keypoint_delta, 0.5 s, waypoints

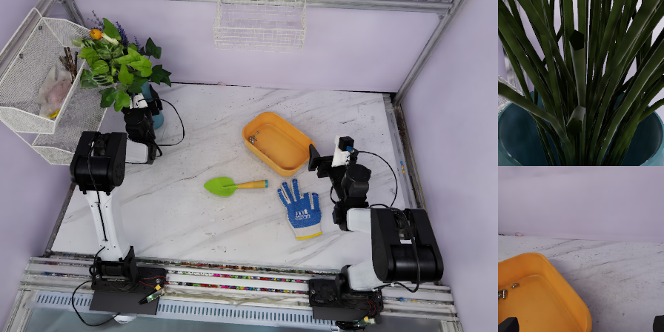R 241 761 496, -20 12 97, 98 7 19, 88. L -362 750 708, -27 -10 96, 96 1 28, 79. Camera 915, 1 87 49, 100 -1 0

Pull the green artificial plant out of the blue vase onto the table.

R452455550403467372338470489 L542458429611501452647501548
